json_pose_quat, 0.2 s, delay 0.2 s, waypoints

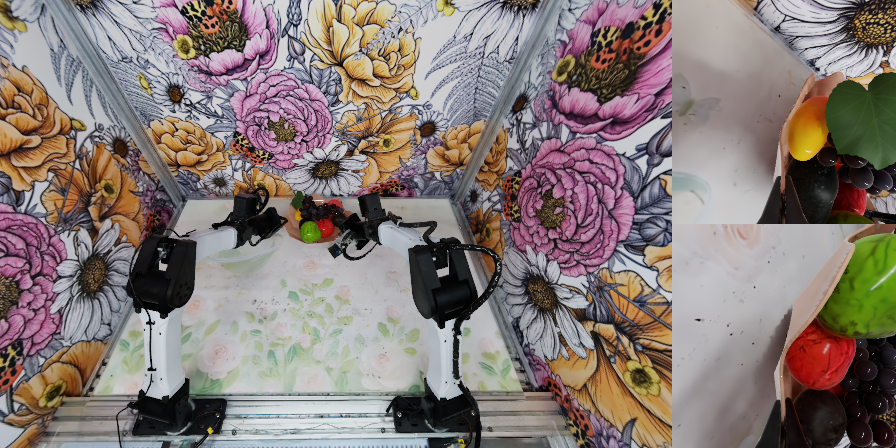R 495 -89 83, 44 54 -72, 48 54 69, 3. L 561 115 76, 63 -54 -56, 11 -65 75, 3. Camera -63 -62 797, 64 -1 -76, -1 -100 0
{"right": {"position": [0.495, -0.089, 0.083], "rotation": [0.122, 0.326, 0.868, 0.354], "gripper": 0.003}, "left": {"position": [0.561, 0.115, 0.076], "rotation": [0.373, 0.863, 0.185, 0.285], "gripper": 0.003}}

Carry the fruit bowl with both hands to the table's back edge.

{"right": {"position": [0.501, -0.086, 0.057], "rotation": [0.127, 0.319, 0.865, 0.366], "gripper": 0.000}, "left": {"position": [0.568, 0.124, 0.057], "rotation": [0.350, 0.860, 0.186, 0.322], "gripper": 0.000}}
